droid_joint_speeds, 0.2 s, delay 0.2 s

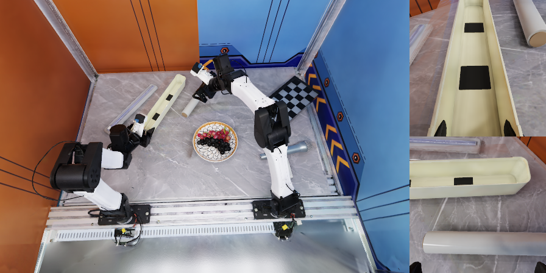R joints 22 132 115 -33 -28 -27, 519 -9 139, 36 64 -67, 86 -50 -2, 94. L joints -1 96 21 47 21 18, 373 236 59, 82 -38 -42, -47 -88 -12, 51. Camera -130 -19 900, 47 0 -88, -3 -100 -1

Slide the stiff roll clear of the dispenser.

[0.00, -0.02, 0.00, 0.00, 0.00, 0.00, 0.00, 0.46, -0.15, -0.32, -0.01, 0.40, 0.22, 0.52]
